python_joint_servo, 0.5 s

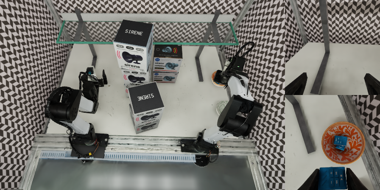R joints -19 89 64 -32 -3 -1, 375 -424 127, 53 -13 -84, -29 -96 -3, 40. L joints -3 90 12 73 -12 1, 370 319 128, 98 15 -10, 15 -99 -3, 94. Camera -172 3 919, 46 3 -89, 6 -100 0
right.servo_j([-0.338, 1.545, 1.112, -0.553, -0.056, -0.012])
right.gripper.move(0.040)
left.servo_j([-0.058, 1.564, 0.213, 1.268, -0.207, 0.016])
left.gripper.move(0.094)

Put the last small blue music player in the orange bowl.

right.servo_j([-0.368, 1.697, 1.228, -0.528, -0.020, 0.006])
right.gripper.move(0.036)
